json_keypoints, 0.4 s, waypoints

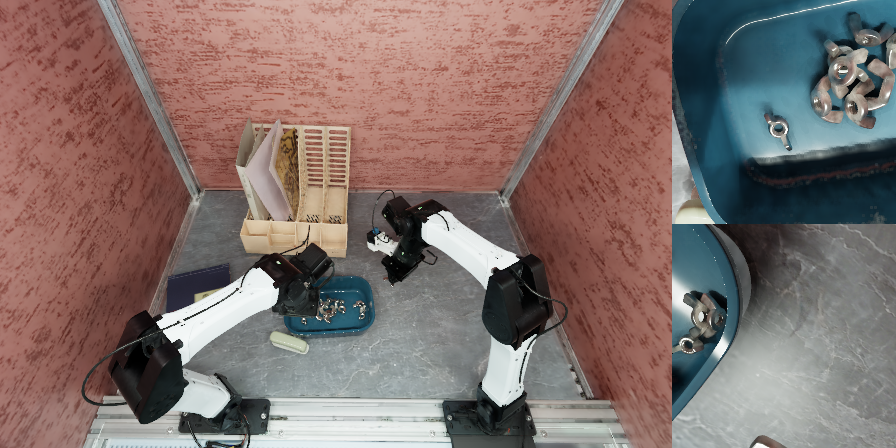R 308 -102 123, -6 17 -98, 68 -71 -16, 6. L 219 136 128, 22 -4 -98, -11 -99 1, 31. Camera -135 51 896, 63 0 -78, 1 -100 0
{"right": {"points": [315.4, -122.3, 241.6, 299.0, -93.1, 125.6, 316.6, -111.5, 121.4]}, "left": {"points": [192.4, 140.1, 244.6, 215.9, 110.6, 127.9, 221.4, 161.1, 127.2]}}

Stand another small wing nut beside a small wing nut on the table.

{"right": {"points": [370.5, -249.5, 222.6, 382.1, -175.8, 128.0, 381.1, -194.5, 115.9]}, "left": {"points": [207.5, 32.1, 233.6, 236.7, 13.6, 116.0, 223.2, 62.0, 115.8]}}
